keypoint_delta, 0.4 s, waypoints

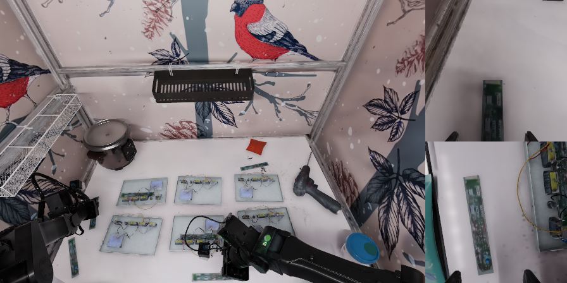R 29 711 180, -40 91 6, 11 -1 99, 47. L -498 763 400, -18 71 68, 97 0 26, 46. Camera 807, -1 71 70, 100 1 0

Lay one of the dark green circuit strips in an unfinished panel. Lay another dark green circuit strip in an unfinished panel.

R488533495507499490491500482 L500502499496500499505500501
